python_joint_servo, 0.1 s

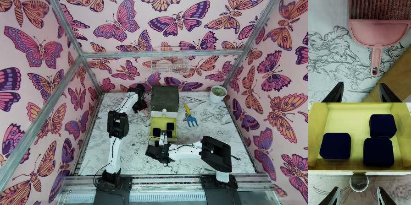R joints 72 111 63 -28 46 71, 229 12 46, 72 -6 -69, -8 -100 0, 57. L joints -15 137 126 -72 1 -43, 477 172 82, 13 -5 -99, 46 -88 10, 52. Camera -105 61 898, 63 0 -78, -1 -100 -2
right.servo_j([1.257, 1.936, 1.107, -0.495, 0.798, 1.231])
right.gripper.move(0.057)
left.servo_j([-0.262, 2.383, 2.194, -1.255, 0.010, -0.750])
left.gripper.move(0.052)

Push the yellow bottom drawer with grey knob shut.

right.servo_j([1.259, 1.942, 1.109, -0.495, 0.796, 1.236])
right.gripper.move(0.056)
left.servo_j([-0.257, 2.444, 2.299, -1.296, 0.027, -0.746])
left.gripper.move(0.050)
